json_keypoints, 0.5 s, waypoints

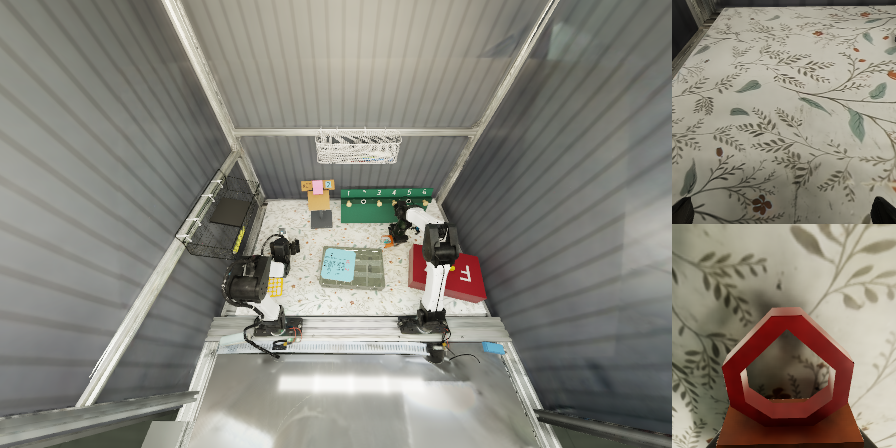R 406 -257 28, 1 9 -100, -99 -16 -3, 55. L 394 322 58, 88 18 -45, 16 -98 -9, 94. Camera -147 49 897, 61 1 -79, -1 -100 -2
{"right": {"points": [404.3, -268.3, 147.1, 442.6, -251.2, 28.5, 368.4, -263.3, 26.6]}, "left": {"points": [288.5, 300.4, 111.8, 402.5, 266.0, 52.8, 384.7, 378.1, 63.3]}}

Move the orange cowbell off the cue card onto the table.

{"right": {"points": [405.4, -269.6, 136.3, 420.3, -254.8, 16.9, 386.8, -260.5, 16.8]}, "left": {"points": [288.5, 300.4, 111.9, 402.5, 266.0, 53.0, 384.8, 378.1, 63.5]}}
